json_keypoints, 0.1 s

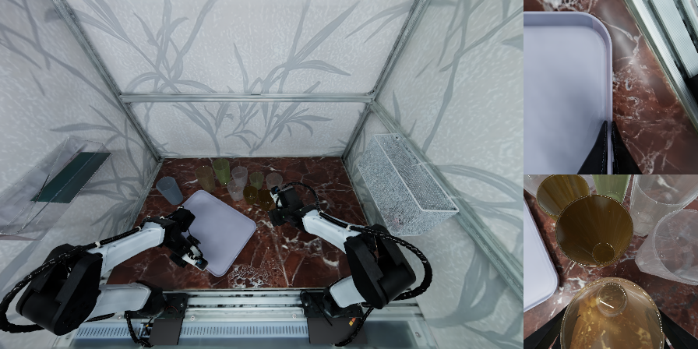R 334 -137 74, 51 26 -82, 46 -89 0, 82. L 149 204 25, -17 -25 -95, -84 55 0, 4. Camera -48 -59 799, 64 0 -77, 0 -100 0
{"right": {"points": [273.4, -168.0, 172.6, 310.6, -91.5, 73.7, 357.4, -182.2, 73.9]}, "left": {"points": [169.2, 234.8, 139.2, 139.2, 210.9, 24.9, 159.2, 197.7, 24.9]}}

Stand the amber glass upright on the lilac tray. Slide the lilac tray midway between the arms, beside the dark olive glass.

{"right": {"points": [260.8, -180.4, 214.8, 302.3, -109.3, 116.9, 342.9, -188.0, 117.0]}, "left": {"points": [165.9, 224.2, 145.7, 138.1, 198.6, 31.4, 155.1, 188.0, 31.4]}}
